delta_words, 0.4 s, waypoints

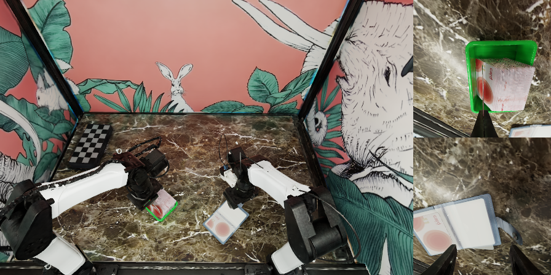R 121 812 362, -7 100 0, 85 6 52, 61. L -190 781 347, 4 100 3, 66 -5 75, 0. Camera 881, 1 77 63, 100 -1 0

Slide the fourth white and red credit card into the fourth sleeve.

R left 10 up 10 near 15 tipnear 9 cw 21 open 1 L right 38 up 31 near 11 tipaway 9 tipright 8 close 1
